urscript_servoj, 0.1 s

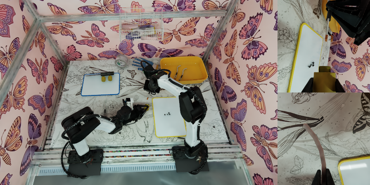R joints 29 113 87 -45 5 44, 397 -98 88, 31 9 -95, -25 -95 -17, 7. L joints -55 102 31 54 3 -87, 252 -61 102, 52 -80 -29, 13 -26 96, 31. Camera -150 -9 974, 51 -1 -86, -4 -100 -1
servoj([0.5028, 1.9643, 1.5155, -0.7885, 0.0864, 0.7666]) # right
rq_move(235) # right
servoj([-0.9635, 1.7762, 0.5448, 0.9382, 0.0449, -1.5179]) # left
rq_move(171) # left

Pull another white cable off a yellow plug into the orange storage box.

servoj([0.4514, 1.9787, 1.5767, -0.8365, 0.0906, 0.7244]) # right
rq_move(255) # right
servoj([-0.8912, 1.7172, 0.5412, 0.8213, 0.0814, -1.4366]) # left
rq_move(255) # left
